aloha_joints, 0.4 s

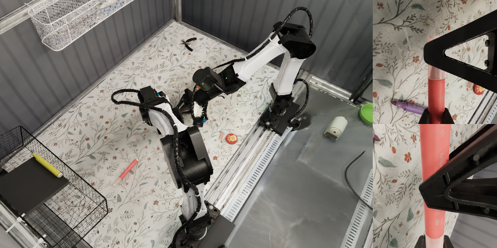R joints 43 91 43 12 -3 -91, 302 0 114, 54 60 -59, 42 41 81, 14. L joints -30 98 70 -48 32 4, 263 50 120, -9 -56 -82, -59 -63 50, 14. Camera -95 497 998, 32 -44 -84, -81 -59 0
[-0.523, 1.716, 1.228, -0.834, 0.562, 0.068, 0.14, 0.758, 1.584, 0.758, 0.208, -0.044, -1.583, 0.14]

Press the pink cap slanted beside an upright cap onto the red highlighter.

[-0.525, 1.713, 1.234, -0.818, 0.565, 0.078, 0.00, 0.774, 1.575, 0.749, 0.208, -0.055, -1.589, 0.32]
